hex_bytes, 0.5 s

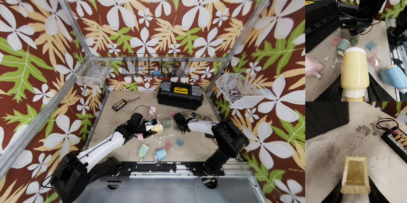R 308 768 366, 51 72 47, 70 -3 -71, 47. L 16 649 267, 79 57 22, 26 2 -97, 46. Camera 795, 0 78 63, 100 0 0

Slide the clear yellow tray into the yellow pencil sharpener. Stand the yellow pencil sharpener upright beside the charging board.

8BA8196B5952815693FAD80AAAC73A61482796EFF4
